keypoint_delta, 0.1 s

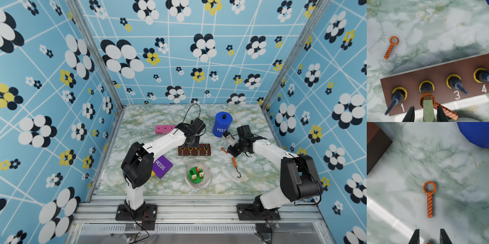R 280 828 439, -25 91 32, 79 0 61, 21. L 38 766 458, 10 92 39, 97 0 -24, 24. Camera 884, 0 78 62, 100 1 0

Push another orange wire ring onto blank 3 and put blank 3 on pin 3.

R500500500497500497504500502 L497482488501503496492502498
